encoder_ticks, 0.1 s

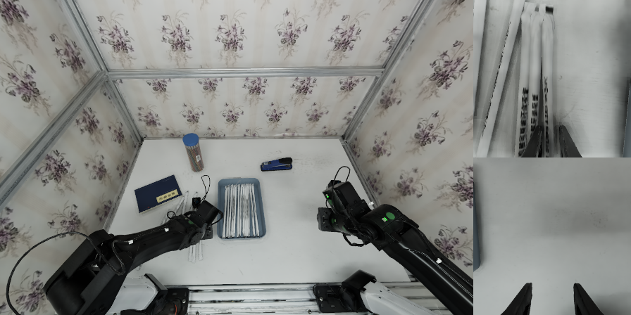R joints 26 56 51 -63 15 29, 203 -245 166, 46 -4 -89, -9 -100 0, 40. L joints -37 82 32 -22 -16 -41, 231 189 14, 40 5 -91, 11 -99 -1, 16. Camera -60 51 789, 65 -1 -76, -2 -100 0
2345,2687,2630,1332,2214,2381,40,1625,2976,2407,1794,1869,1585,16

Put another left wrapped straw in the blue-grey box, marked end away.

2345,2687,2630,1332,2214,2381,40,1624,2983,2411,1792,1869,1585,16
